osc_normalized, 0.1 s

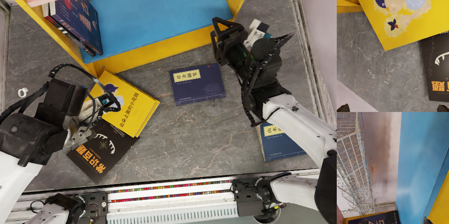R 468 -168 209, 90 39 -19, -17 -8 -98, 52. L 260 238 179, 34 19 -92, -83 -40 -39, 86. Camera 142 -7 756, 18 -1 -98, -9 -100 0

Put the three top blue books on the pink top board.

[0.008, -0.025, -0.066, 0.004, -0.016, -0.030, -0.13, 0.000, 0.000, 0.000, 0.000, 0.000, 0.000, -0.85]
